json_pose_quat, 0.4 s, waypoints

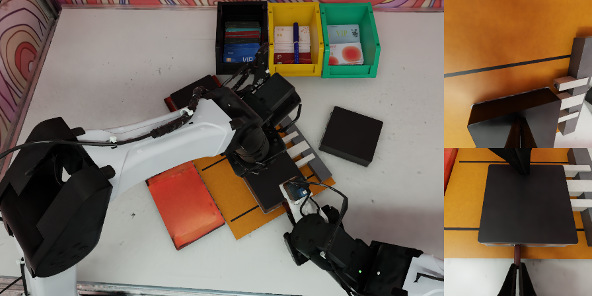R 184 -94 30, 62 35 -70, 50 -87 1, 6. L 294 -37 48, 15 -22 -96, 43 -86 27, 0. Camera 18 3 696, 42 6 -91, 2 -100 -5
{"right": {"position": [0.184, -0.094, 0.030], "rotation": [0.096, -0.891, -0.240, -0.374], "gripper": 0.006}, "left": {"position": [0.294, -0.037, 0.048], "rotation": [0.126, 0.964, 0.227, 0.050], "gripper": 0.000}}

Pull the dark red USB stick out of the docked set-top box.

{"right": {"position": [0.182, -0.086, 0.030], "rotation": [0.096, -0.891, -0.240, -0.373], "gripper": 0.000}, "left": {"position": [0.285, -0.002, 0.060], "rotation": [0.067, 0.961, 0.267, 0.025]}}
